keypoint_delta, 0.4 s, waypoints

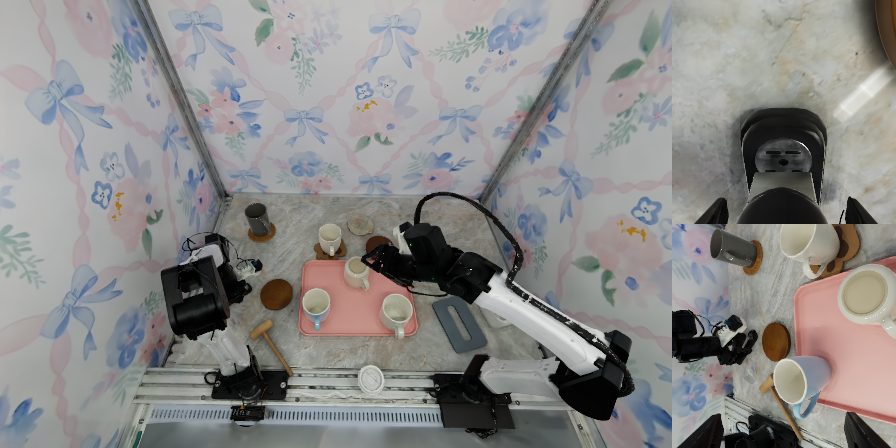R 109 626 369, -62 65 43, 72 70 -3, 73. L -330 879 407, 0 100 0, 62 0 -78, 63. Camera 902, 1 78 63, 100 -1 0

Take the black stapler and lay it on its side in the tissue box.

R500500500503504500497497500 L500510503494498505509501486
